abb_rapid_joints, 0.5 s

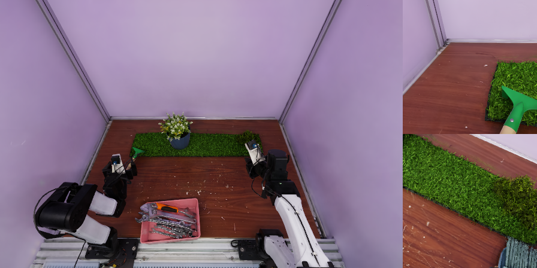R joints -1 53 39 -19 -15 -21, 312 -265 202, 80 25 -54, 40 -90 18, 25. L joints -6 90 8 74 -22 4, 344 335 115, 95 28 -14, 27 -96 -12, 93. Camera -132 -65 886, 65 1 -76, 1 -100 -1
T_ROB_R: MoveAbsJ [-1.1,52.7,39.2,-19.1,-15.0,-21.4], vmax, fine, tool0;
T_ROB_R: g_MoveTo 25.3;
T_ROB_L: MoveAbsJ [-5.6,89.9,7.9,73.9,-21.6,4.3], vmax, fine, tool0;
T_ROB_L: g_MoveTo 92.8;

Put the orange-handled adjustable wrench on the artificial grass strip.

T_ROB_R: MoveAbsJ [13.8,49.7,47.0,-39.7,-10.5,-21.7], vmax, fine, tool0;
T_ROB_R: g_MoveTo 24.7;
